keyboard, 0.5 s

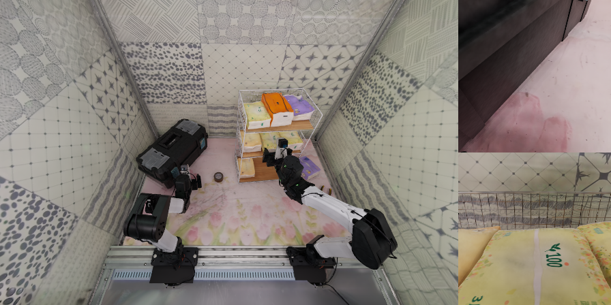R 217 602 526, -13 6 99, 99 -1 13, 80. L -215 830 496, -7 47 88, 100 -3 9, 93. Camera 892, 1 77 63, 100 -1 0

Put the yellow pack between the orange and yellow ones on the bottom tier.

R> d12 r5 s61 i1 e2 l1 x41
